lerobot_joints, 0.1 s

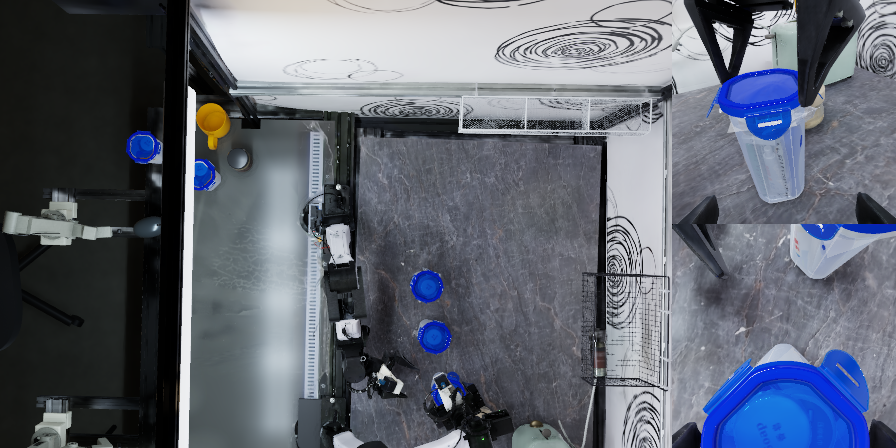R joints 16 109 97 -83 -19 -107, 311 -161 153, -17 30 -94, 86 51 1, 93. L joints -82 120 54 55 -60 -4, 206 -135 118, 92 -37 -12, -38 -92 -9, 81. Camera 23 256 2016, -1 2 -100, 100 2 -1
{"right_j1.pos": 15.5, "right_j2.pos": 108.7, "right_j3.pos": 97.1, "right_j4.pos": -83.4, "right_j5.pos": -19.3, "right_j6.pos": -106.6, "right_grip.pos": 99, "left_j1.pos": -82.0, "left_j2.pos": 120.4, "left_j3.pos": 54.1, "left_j4.pos": 55.0, "left_j5.pos": -60.5, "left_j6.pos": -4.2, "left_grip.pos": 85}

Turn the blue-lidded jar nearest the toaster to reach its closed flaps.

{"right_j1.pos": 15.5, "right_j2.pos": 104.3, "right_j3.pos": 97.4, "right_j4.pos": -83.6, "right_j5.pos": -19.2, "right_j6.pos": -106.0, "right_grip.pos": 100, "left_j1.pos": -82.0, "left_j2.pos": 120.4, "left_j3.pos": 54.1, "left_j4.pos": 55.0, "left_j5.pos": -60.5, "left_j6.pos": -4.2, "left_grip.pos": 84}
